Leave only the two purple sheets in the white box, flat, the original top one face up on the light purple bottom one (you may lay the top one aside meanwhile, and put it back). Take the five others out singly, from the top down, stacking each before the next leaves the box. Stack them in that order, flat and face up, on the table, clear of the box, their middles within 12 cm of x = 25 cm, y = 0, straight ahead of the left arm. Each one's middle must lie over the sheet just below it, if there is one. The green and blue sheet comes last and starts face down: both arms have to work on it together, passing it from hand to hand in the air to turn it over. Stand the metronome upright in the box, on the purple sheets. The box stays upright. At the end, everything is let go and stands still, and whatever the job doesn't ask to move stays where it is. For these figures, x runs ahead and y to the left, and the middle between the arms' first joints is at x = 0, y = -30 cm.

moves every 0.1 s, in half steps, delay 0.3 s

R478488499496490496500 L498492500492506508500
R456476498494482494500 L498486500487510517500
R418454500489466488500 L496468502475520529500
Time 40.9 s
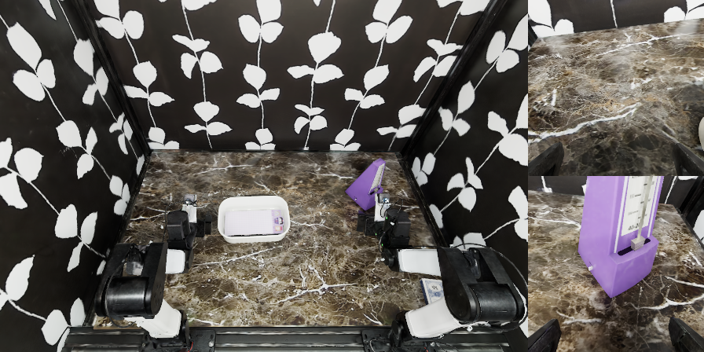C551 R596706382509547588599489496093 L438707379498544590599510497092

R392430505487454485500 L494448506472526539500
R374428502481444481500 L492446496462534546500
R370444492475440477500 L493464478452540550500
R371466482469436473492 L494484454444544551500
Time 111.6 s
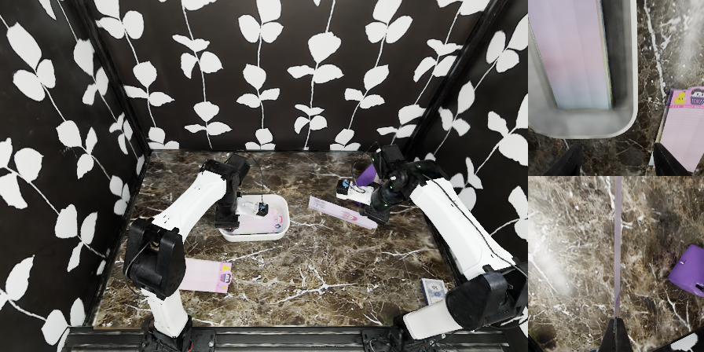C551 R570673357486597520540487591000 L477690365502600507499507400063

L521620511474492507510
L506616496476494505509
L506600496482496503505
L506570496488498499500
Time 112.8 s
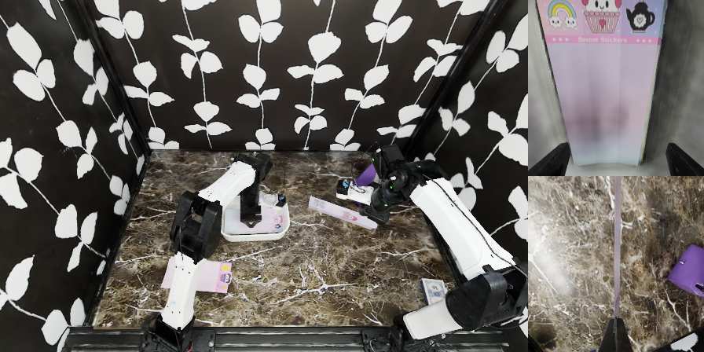C551 R570673357486597520540487591000 L487708375499600496506496400082

hold
hold
hold
hold
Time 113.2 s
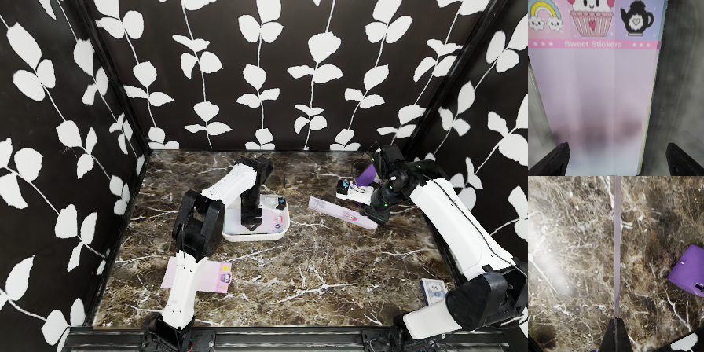C551 R570673357486597520540487591000 L488711374499600493506493400082

L498498500
hold
L498496500
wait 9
L497504512510502502506
L497512524518504501506
L497520524518504501500
L499516526518504501500
L503502526516502499500
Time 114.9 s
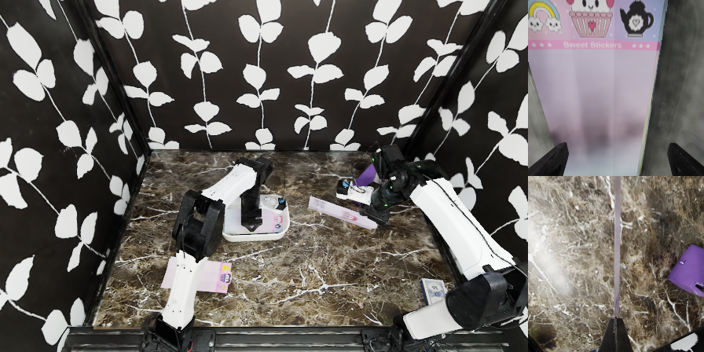C551 R570673357486597520540487591000 L487713374498600493506493400088

L503500522514502499500
L503502518512502499500
L501508514510502500500
L501504514510502500500
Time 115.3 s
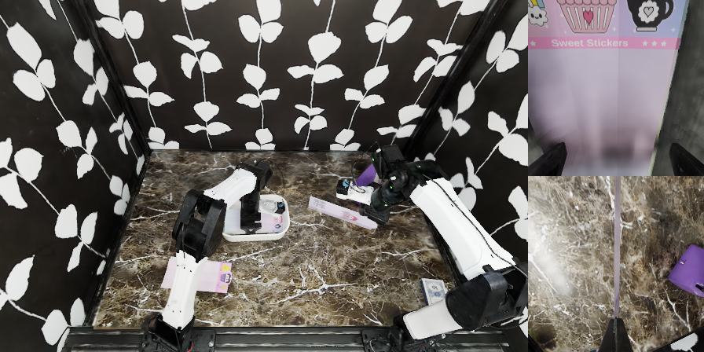C551 R570673357486597520540487591000 L487717375498600496505496400088

L503506514508500500500
L503510514508500500500
L503512512508500500500
L501512512508500500500
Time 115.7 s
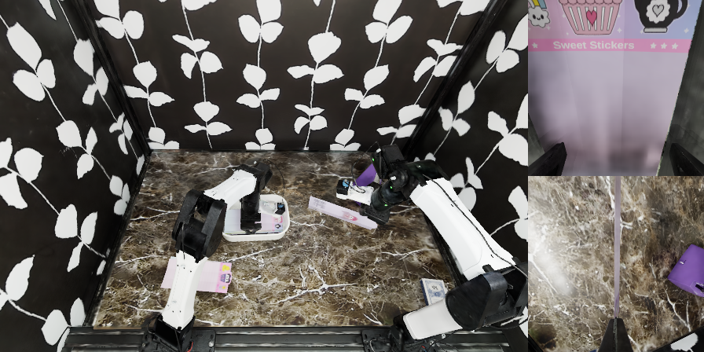C551 R570673357486597520540487591000 L487718375498600497504497400088

L501512512508500500500
L501512512506500500500
L501512512
L500512510
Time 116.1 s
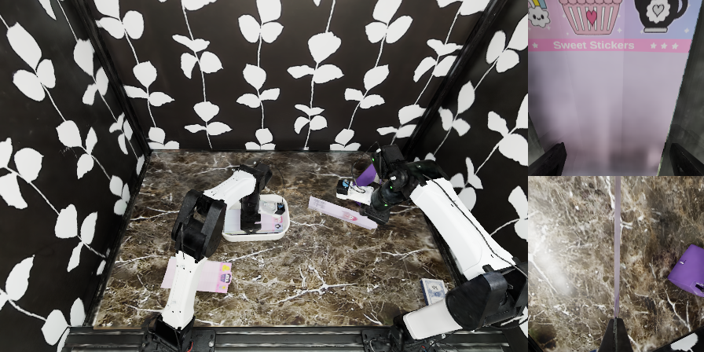C551 R570673357486597520540487591000 L487718375498600498504498400088

L500512510
L500512510
L500512510
L500508506502500500496
L502506500496500500500
L502506496
L502504496494500500495
L504504496492500500495
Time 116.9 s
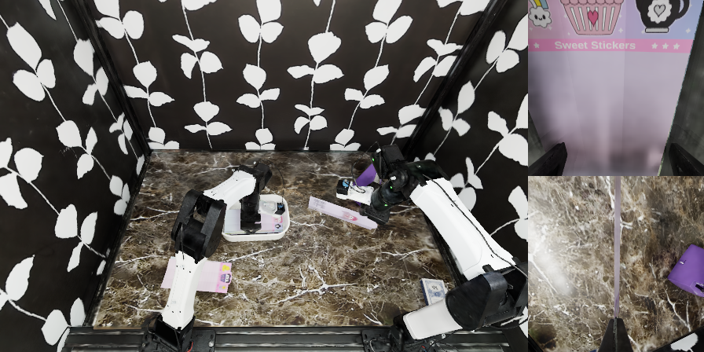C551 R570673357486597520540487591000 L487718376499600498504499400085

L504504494494500500494
L504506496
L504508498
L504508498
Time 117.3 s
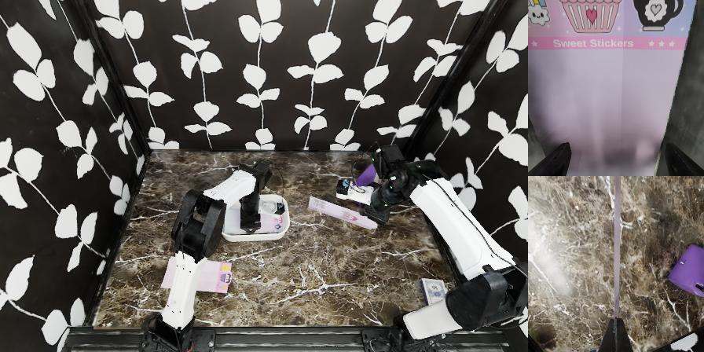C551 R570673357486597520540487591000 L487718375498600497504497400079

L504508498
L504508498
L504508498
L504508498
L502506500
L502506500
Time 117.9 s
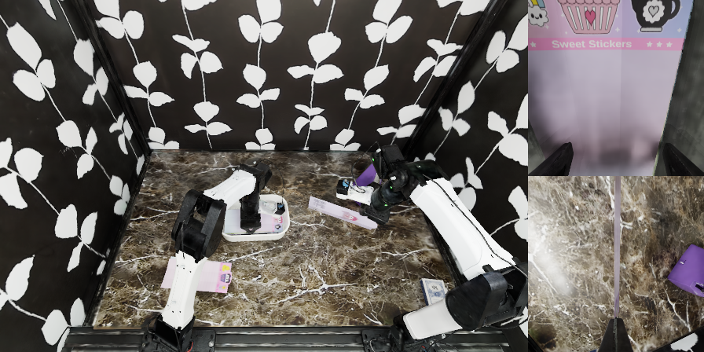C551 R570673357486597520540487591000 L487718375498600496504496400077

L502504500
L502504500
L502504500
L502504500
L502504500
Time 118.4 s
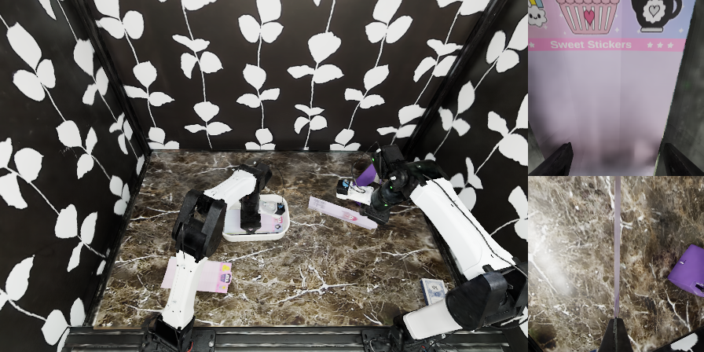C551 R570673357486597520540487591000 L487718375498600496504496400077

L502504500
hold
hold
hold
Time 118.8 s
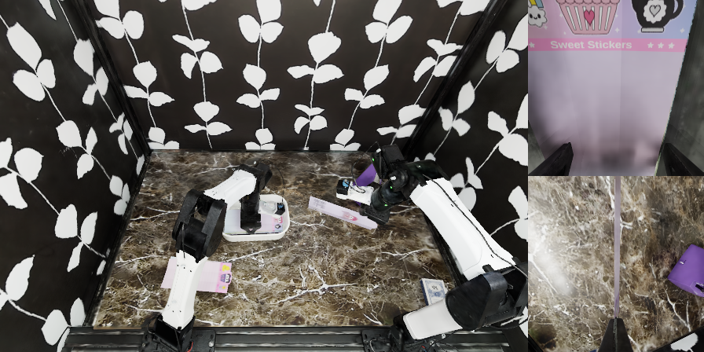C551 R570673357486597520540487591000 L487718375498600496504496400077

L500504500496500498500
L500504498492500498500
L502504500492500498500
L502504500
L502506502498500498494
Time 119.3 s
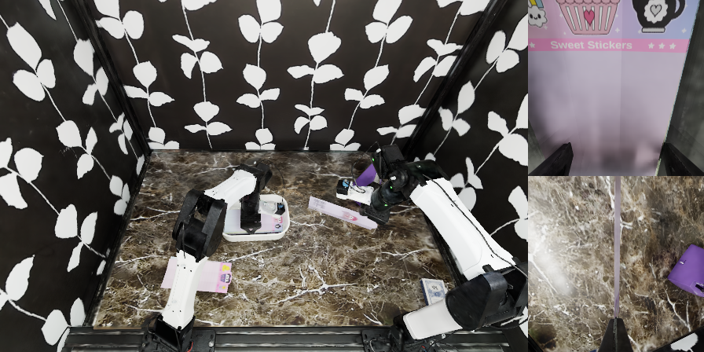C551 R570673357486597520540487591000 L487718375498600495504495400077

L502506502500502498494
L502506500
L502506498
L502506498
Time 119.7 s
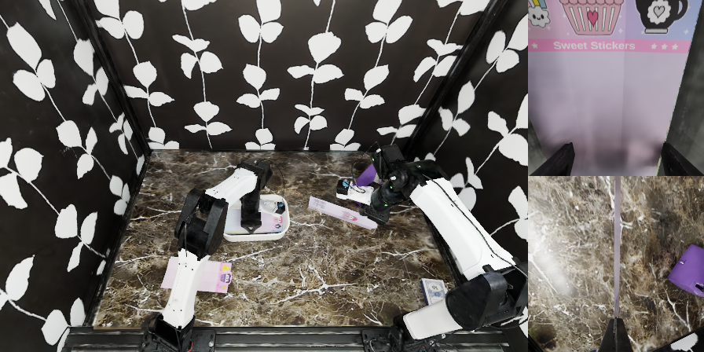C551 R570673357486597520540487591000 L487718375498600494505494400072

L502506498
L502506498
L502506498
L502506498
L502506498
L502506498
L502506496500502498500
L502508496504502498500
L502508496508502500500
L500510496510502500500
L498510498512500499500
L498508500510500502500
L498508500506500502500
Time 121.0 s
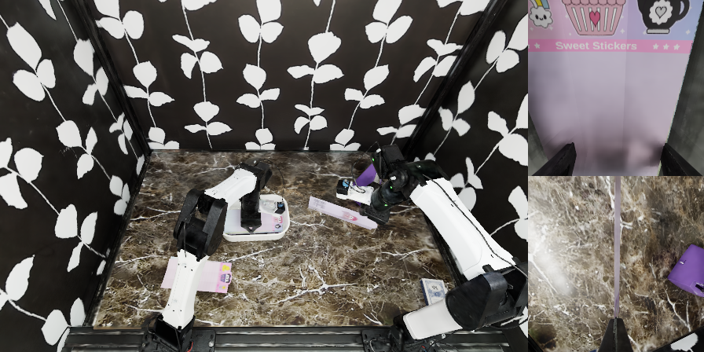C551 R570673357486597520540487591000 L487718375499600496505496400071

L498506500
L496506498
L496506498
L496506498
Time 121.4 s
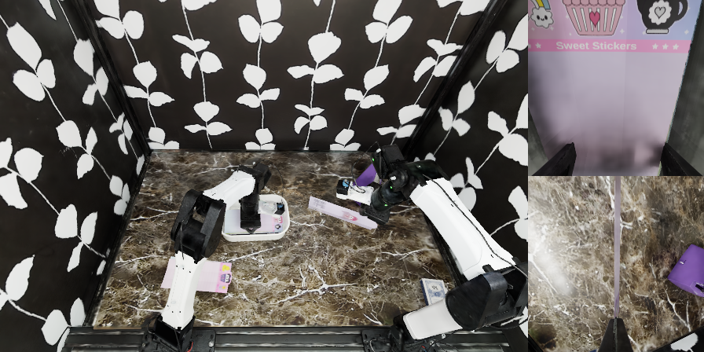C551 R570673357486597520540487591000 L487718375500600498505498400071

L496506498
L496506498
L496506498
L496506498
L496506496498500504500
L496504494494500504500
L498500494486502503500
L498498492478502501500
L498498490472500499495
L499498488468502497495
L497500486478500499504
L497504488490502498500
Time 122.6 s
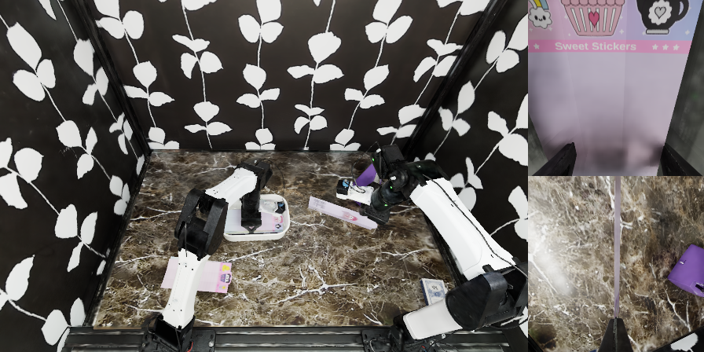C551 R570673357486597520540487591000 L487718376498600491505491401070

L496508490506502500500
L496512496516502501500
L496514498520502501500
L492514500520500505500
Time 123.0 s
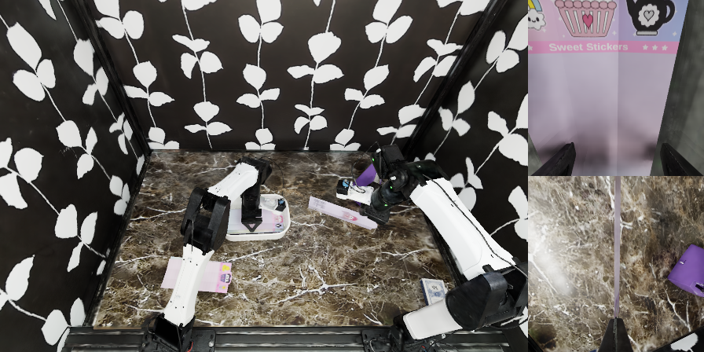C551 R570673357486597520540487591000 L488717375500599483505483402073

L492512500516500505494
L492510500510500508494
L492508498504500506500
L492506496502498506500
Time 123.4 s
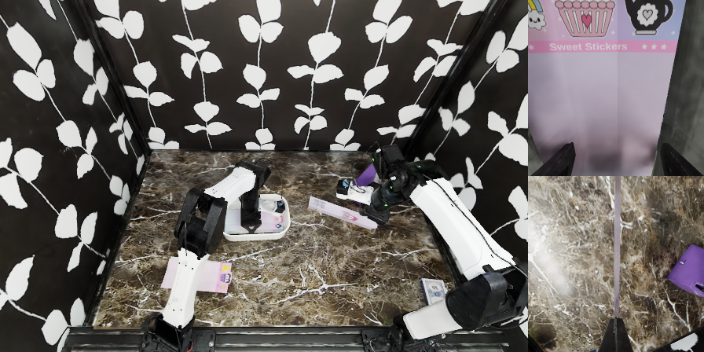C551 R570673357486597520540487591000 L488718375501600493504492400071

L494506496502500506500
L494506496502500506500
L494506496502500506500
L494506496502498506500
L494506496502498506500
L494506496502500506500
L494506494500500506504
L494506494500500506500
L494506494504498506500
L492508496508498506500
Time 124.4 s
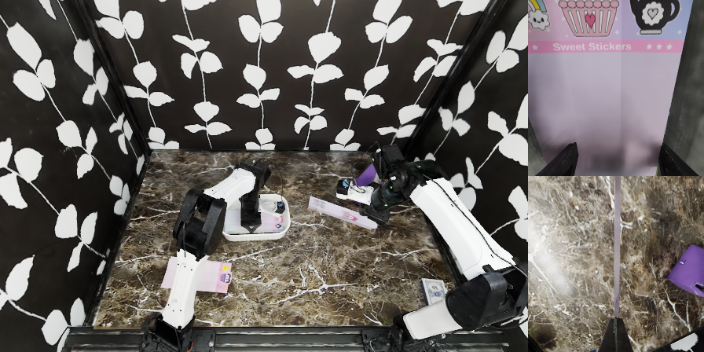C551 R570673357486597520540487591000 L487718375501600494504494400069

L494510496510498506500
L494510496510498506500
L492508500508498506495
L492508502506498506495
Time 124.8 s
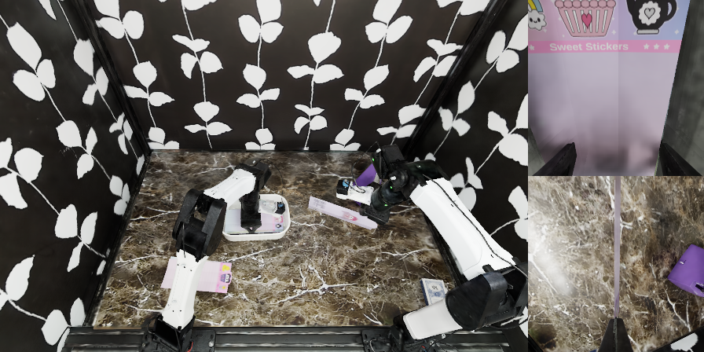C551 R570673357486597520540487591000 L487718375501600495504495400071

L492506500504498506500
L492506498502498506500
L492506498502498506500
L494506498502498506500
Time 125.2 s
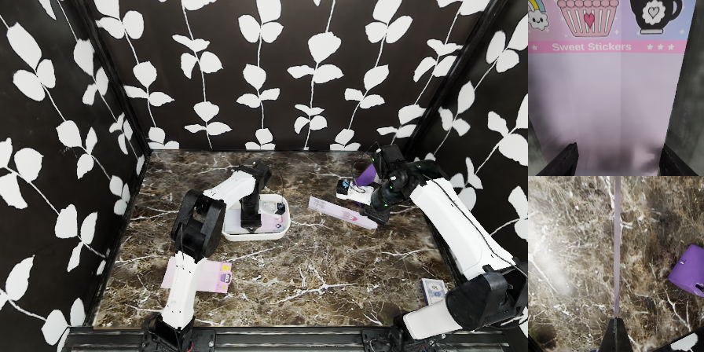C551 R570673357486597520540487591000 L487718375501600498504498400067

L492506498502498506500
L492506498502498506500
L494506498502498506500
L494506498502498506500
L494504492496498504488
L493502488490498504488
L493504486488498505483
L495502486488498505489
L497504484490498502484
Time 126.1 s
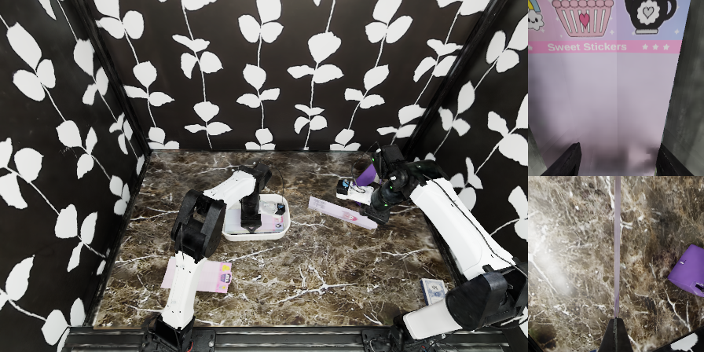C551 R570673357486597520540487591000 L488718374500600496503496400056

L497504486492498502489
L495504486496498502484
L495502488498498504489
L495500488504498504484
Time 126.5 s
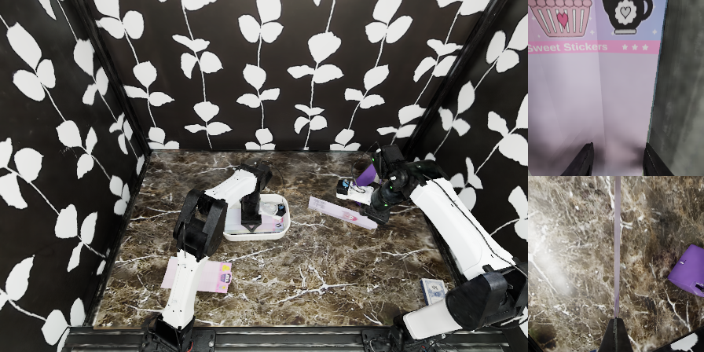C551 R570673357486597520540487591000 L488718372500599490503490401036

L493498488508498504488
L494496490514500505485
L494496492518500505490
L494492494520500507485
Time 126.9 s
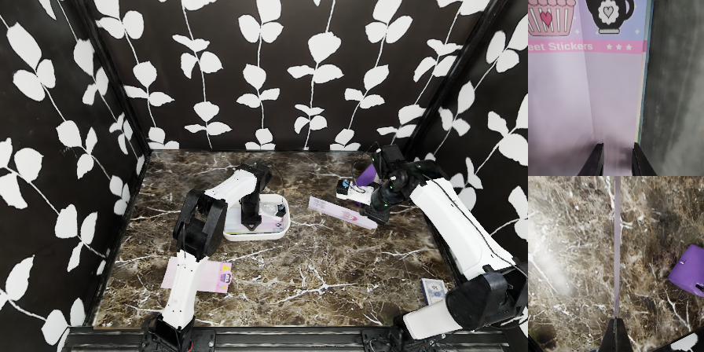C551 R570673357486597520540487591000 L488717370501599489504489401019

L494490496522498507489
L492488498520498507493
L492484500518498507500
L492458508516498507500
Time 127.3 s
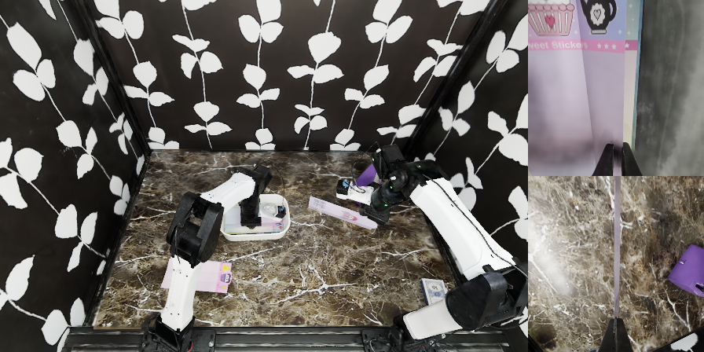C551 R570673357486597520540487591000 L488715370501600498504498400006

L493432514514500505500
L491418514518500505496
L493406512524500505500
L490420510522500505500
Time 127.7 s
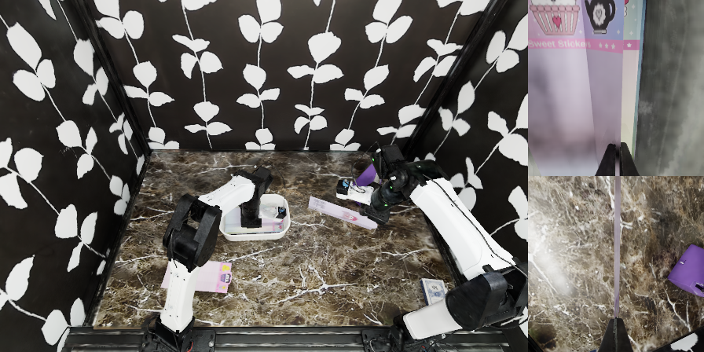C551 R570673357486597520540487591000 L488714370500600502504502400004

L492426510522500503500
L493434512520498501498
L493440512518498501498
L493442512518498501498
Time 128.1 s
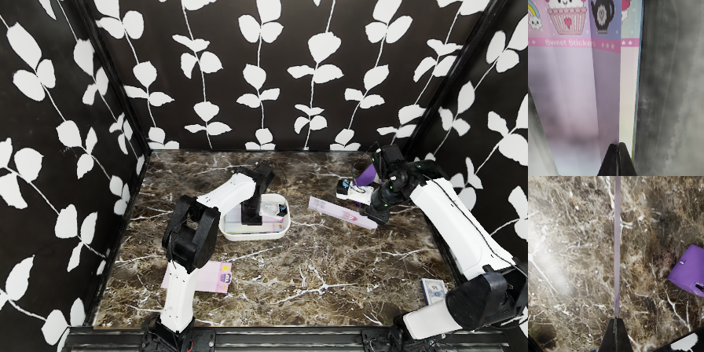C551 R570673357486597520540487591000 L488710371498600505503505400003

L492442510518498501498
L494446510516498499498
L496458510512498499498
L498478506506498500498
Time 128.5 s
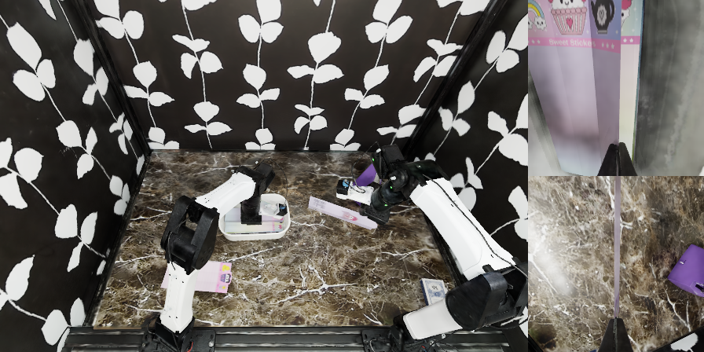C551 R570673357486597520540487591000 L487708371497600507503507400003

hold
L500508498
L500508498
L500508498
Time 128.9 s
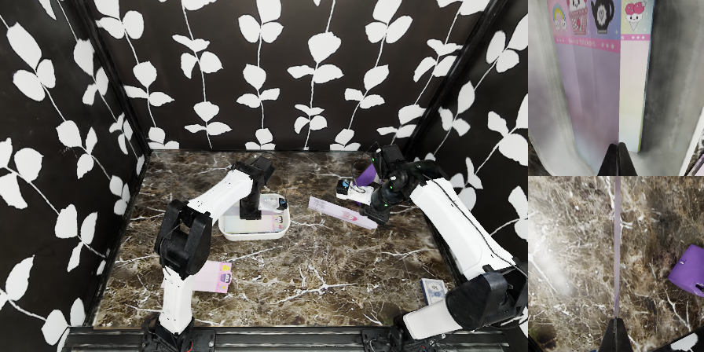C551 R570673357486597520540487591000 L487702373498599513504513401003

L500508498
L500508498
L500508498
L500508498
L500506498
L500506498
L500506498
L500506498
L500506498
L500506498
L500506498
L500506498
L500506500
L502504500
L502504500
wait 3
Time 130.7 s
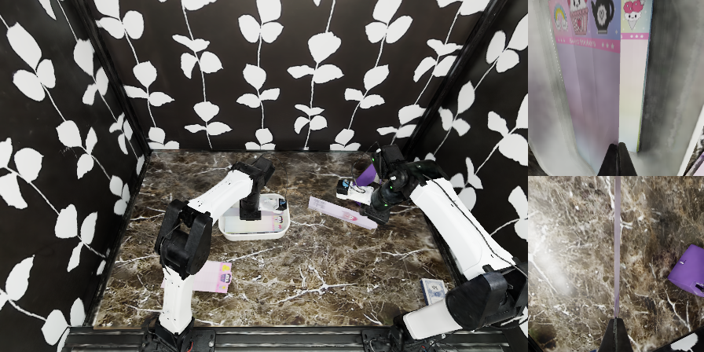C551 R570673357486597520540487591000 L487702372497599513504513401003

hold
L500476502
L500452502502500498499
L500410502504500498499
L500374504508500496499
L481376483508502496499
L460394456506502498499
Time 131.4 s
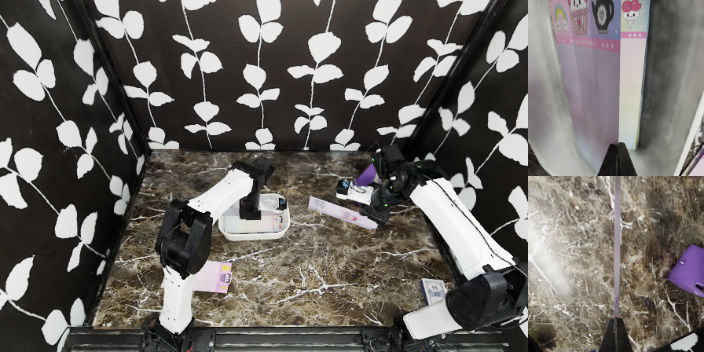C551 R570673357486597520540487591000 L487699373497599512504513401003

L439434429504504502499
L430454421506506500499
L426470423508506500499
L448476454512506497499
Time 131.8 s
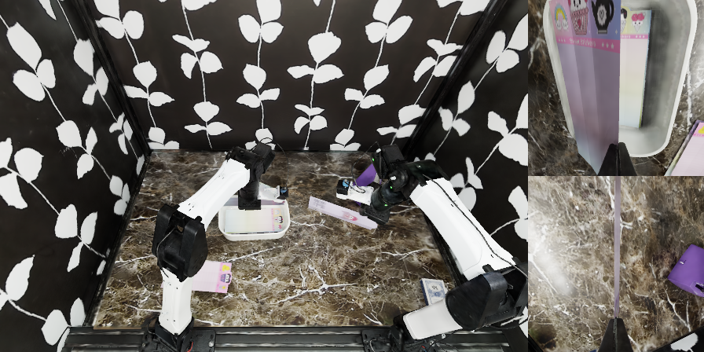C551 R570673357486597520540487591000 L485685370499599516504516401003

L454480464514506497499
L452484464516508497499
L440488451516506497499
L450482462516506497499
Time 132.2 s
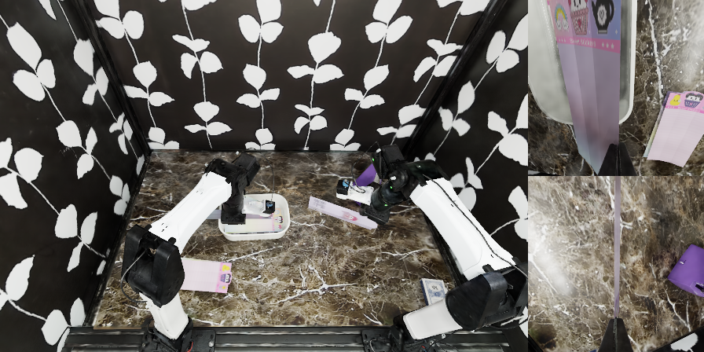C551 R570673357486597520540487591000 L475684358498599515502515401003

L454480464518508495499
L452484464518508497499
L442494449516508497499
L454486460516508497499
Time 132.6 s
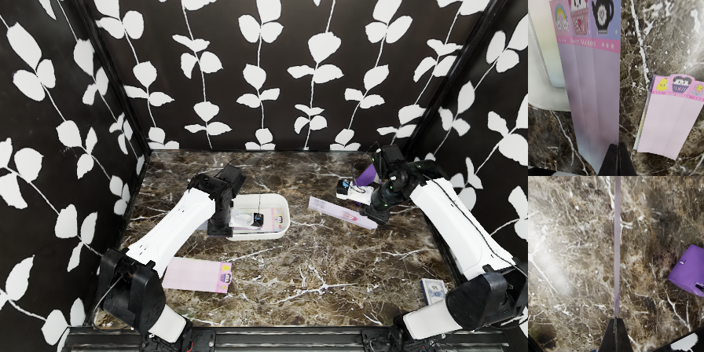C551 R570673357486597520540487591000 L467685349498598517500517402003

L454486460516508497499
L452490458514510497499
L443498444512510499499
L456494456512510499499
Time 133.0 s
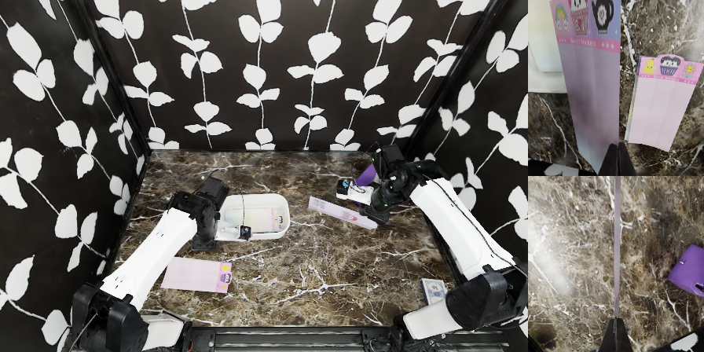C551 R570673357486597520540487591000 L459685341499598521499521402003

L458498454512510499499
L454508448510510500499
L447516440510510500499
L460534452514512499499
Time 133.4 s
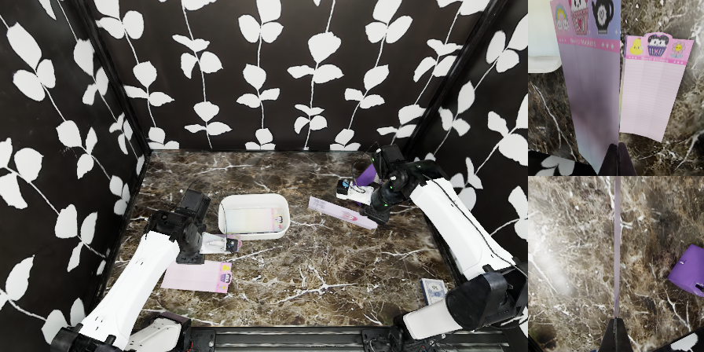C551 R570673357486597520540487591000 L450686333500597526497526403003

L477554467516514499499
L489562480518514499499
L496564500522510499499
L501562516526508499499
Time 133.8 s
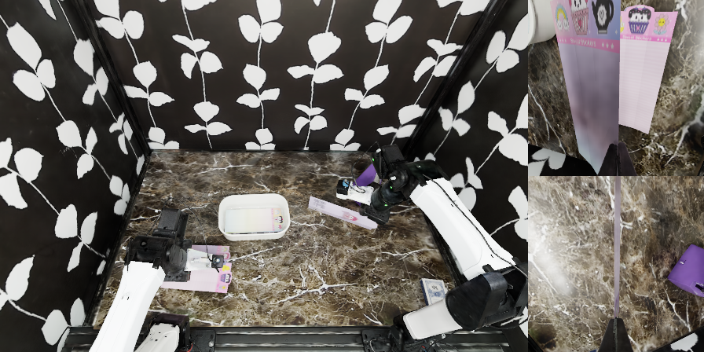C551 R570673357486597520540487591000 L442693323500596528497528404003

L503542522522506499499
L501538524522504499499
L501534528524504497499
L501544522522502497499
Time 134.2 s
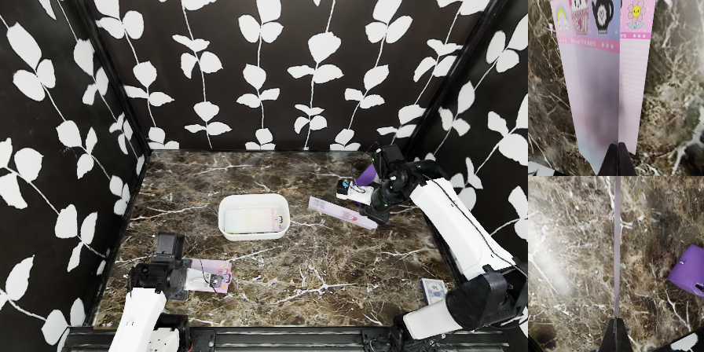C551 R570673357486597520540487591000 L442707319501595531494531405003

L501542520518502499499
L501520518508504500540
L499500514498504500540
L499478514484504503540
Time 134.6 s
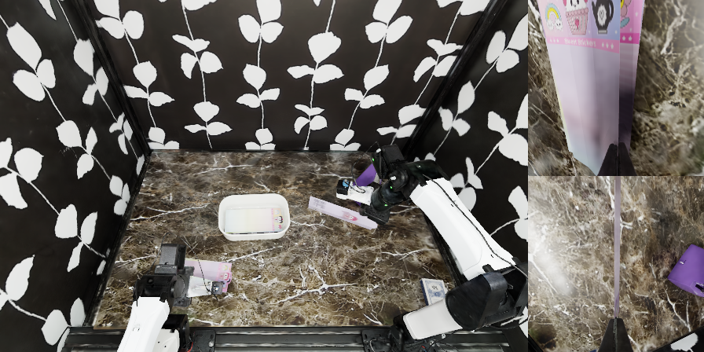C551 R570673357486597520540487591000 L442716319502594534494535406003

L499460516474502503525
L501436530468502503517
L499428532464500506505
L499416532470500505500
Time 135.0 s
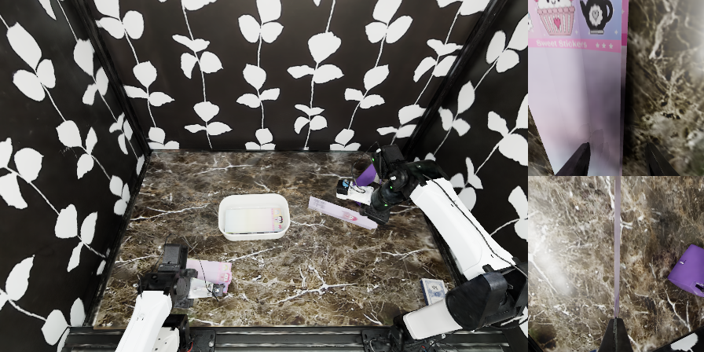C551 R570673357486597520540487591000 L442717319502597524493524403060

L497404528478498505500
L494426510490498504500
L496456494492498504500
L495486478492500504500
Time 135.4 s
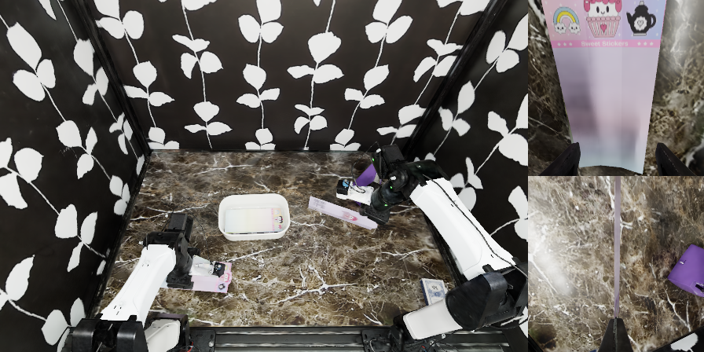C551 R570673357486597520540487591000 L443706327501600507492507401065

L495490482494500504500
L494488490
L494488494
L496488498
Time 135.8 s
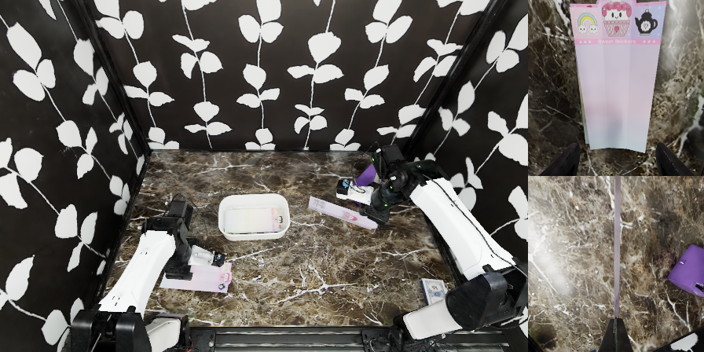C551 R570673357486597520540487591000 L443702327501600504492504400065

L498488502
L498490504
L500494504
hold
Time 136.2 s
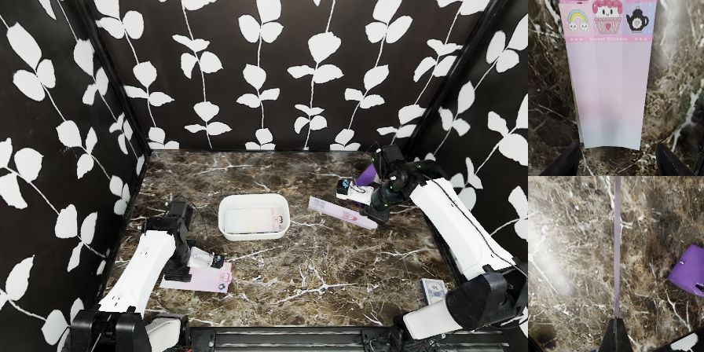C551 R570673357486597520540487591000 L442701326499600503492502400065

hold
hold
L513490517500500498491
L525478531500500498491
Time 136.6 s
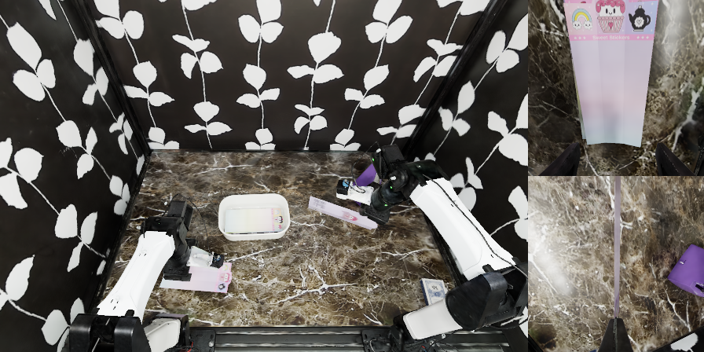C551 R570673357486597520540487591000 L442700326499600504493504400065

L542474550500498498491
L551478556496496498495
L550484552494494500500
L552490554494490500500
L553494556496488500500
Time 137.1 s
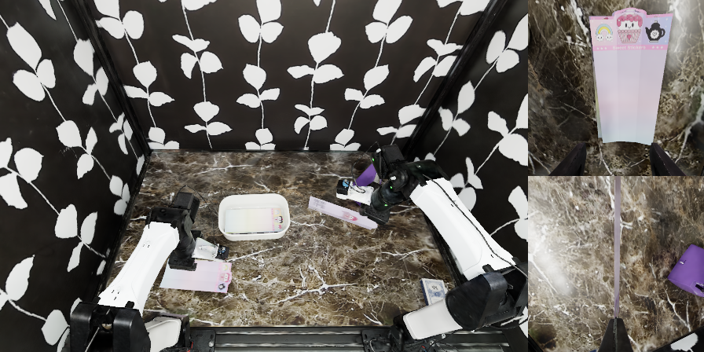C551 R570673357486597520540487591000 L448695334500600506490506401052

L555498560496488498500
L538504542496490500500
L540504542496490500506
L544504546496490500506
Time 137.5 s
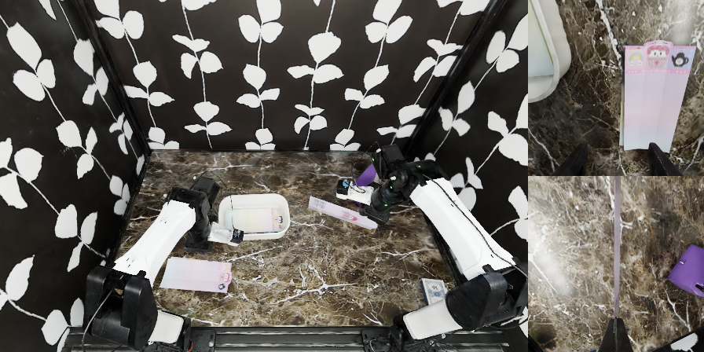C551 R570673357486597520540487591000 L457693344500600506492506400052

L555504562496490498500
L540508546496492498500
L540510544494492500500
L546508546494492500500
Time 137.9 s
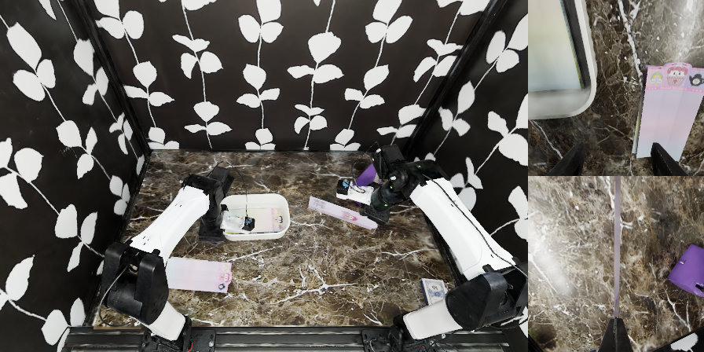C551 R570673357486597520540487591000 L465691352501600506495506400057

L559506561494492498500
L544512544494492498500
L540514540492492500507
L544512540490492500507
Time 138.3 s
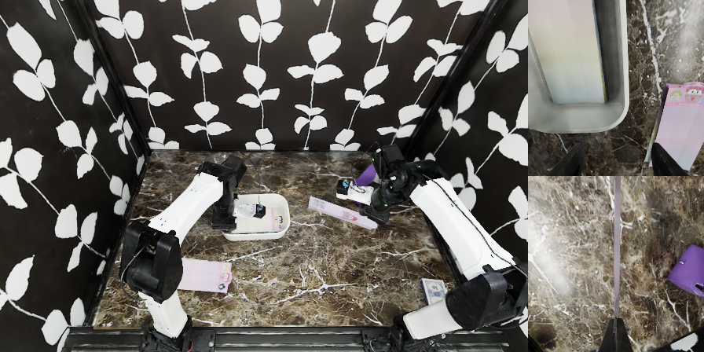C551 R570673357486597520540487591000 L473690362501600506498506400057

L557512556492492498500
L554540552488492501507
L544564538484492503507
L529564521482494503500
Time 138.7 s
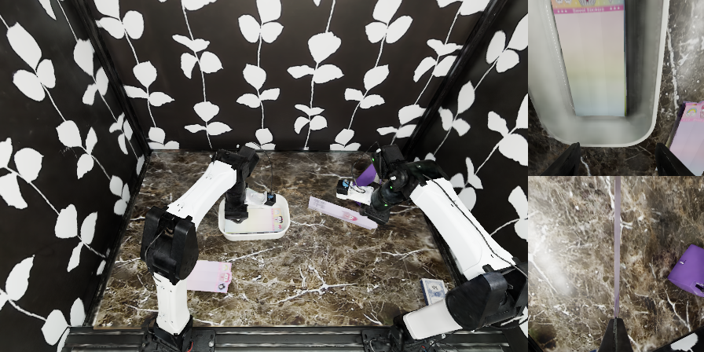C551 R570673357486597520540487591000 L481689371502600507501507400064

L516568505484496503509
L508562498486498501509
L508560496488500501505
L508568496488500501500
